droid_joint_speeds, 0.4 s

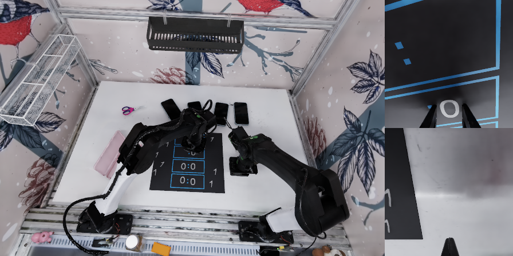R joints 25 83 52 -58 1 24, 207 -208 66, -1 0 -100, 1 -100 0, 0. L joints -44 135 111 -65 0 -32, 324 -16 15, -1 1 -100, -21 -98 0, 27. Camera -113 -13 872, 55 1 -83, 5 -100 2

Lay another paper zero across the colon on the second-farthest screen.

[0.00, 0.00, 0.00, 0.00, 0.00, 0.00, 1.00, 0.00, -0.03, 0.09, -0.12, 0.00, 0.00, 0.72]
